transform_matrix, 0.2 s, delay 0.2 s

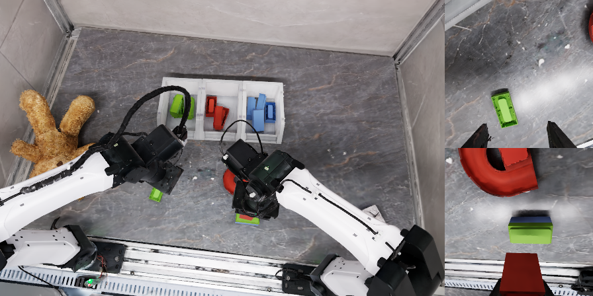R 142 -100 114, -9 11 -99, -10 -99 -10, 31. L 210 116 112, 22 -12 -97, -45 -90 1, 56. Camera -28 -41 878, 39 3 -92, 11 -99 2
right matrix: 0.991 -0.104 -0.087 0.142 -0.094 -0.990 0.108 -0.100 -0.097 -0.099 -0.990 0.114; gripper: 0.031
left matrix: 0.867 -0.446 0.224 0.210 -0.428 -0.895 -0.124 0.116 0.256 0.012 -0.967 0.112; gripper: 0.056

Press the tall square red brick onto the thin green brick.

right matrix: 1.000 -0.019 -0.006 0.145 -0.019 -1.000 0.005 -0.106 -0.006 -0.005 -1.000 0.081; gripper: 0.019
left matrix: 0.980 -0.197 -0.002 0.195 -0.197 -0.980 -0.002 0.153 -0.001 0.003 -1.000 0.067
